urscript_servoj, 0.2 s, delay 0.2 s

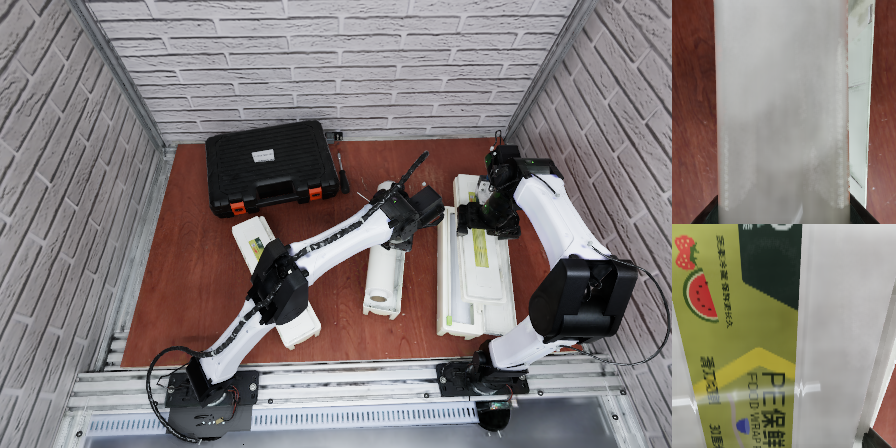R joints -3 93 81 -75 0 5, 303 -322 146, 6 -1 -100, -14 -99 0, 88. L joints -58 136 132 -72 -20 -43, 321 -103 114, 40 -2 -92, -20 -98 -7, 64. Camera -98 44 878, 51 -3 -86, -4 -100 1
servoj([-0.0510, 1.6204, 1.4216, -1.3065, 0.0048, 0.0810]) # right
rq_move(25) # right
servoj([-1.0064, 2.3687, 2.3029, -1.2508, -0.3414, -0.7526]) # left
rq_move(86) # left

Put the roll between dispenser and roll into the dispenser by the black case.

rq_move(132) # right
servoj([-1.0127, 2.3813, 2.3382, -1.2455, -0.3018, -0.7514]) # left
rq_move(195) # left
